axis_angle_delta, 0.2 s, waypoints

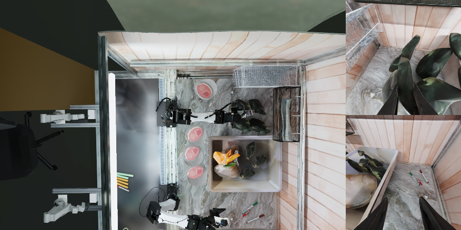R 339 -337 260, 88 16 -44, 17 -99 -1, 60. L 495 309 182, 84 16 -52, 19 -98 0, 25. Camera 44 358 2020, -1 -3 -100, 100 -2 -1

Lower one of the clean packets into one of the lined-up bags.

right gripper: 6.0
left position: -0.3 0.1 1.4; rotation: 0.09 -0.99 0.06 0.7; gripper: 0.0
